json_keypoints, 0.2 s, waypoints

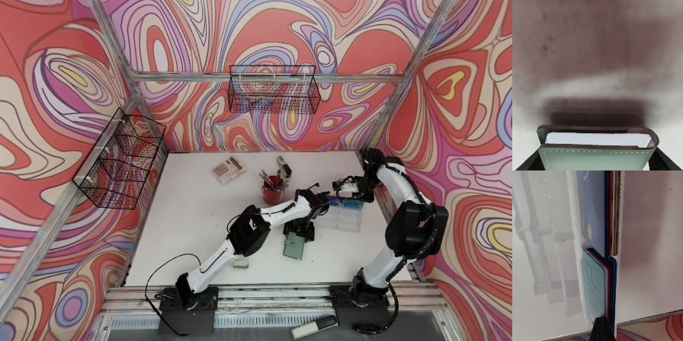R 336 -354 138, 9 -2 -100, 98 -19 9, 0. L 212 -107 27, -16 5 -99, -24 -97 -1, 72. Camera -124 74 888, 63 -1 -77, -2 -100 1
{"right": {"points": [325.8, -352.1, 257.8, 326.6, -352.4, 137.4, 346.2, -356.1, 139.2]}, "left": {"points": [231.4, -113.3, 145.3, 201.0, -151.8, 26.4, 222.7, -62.2, 27.6]}}

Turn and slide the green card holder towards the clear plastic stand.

{"left": {"points": [229.6, -115.3, 139.2, 199.3, -152.0, 20.5, 215.4, -65.0, 22.5]}}
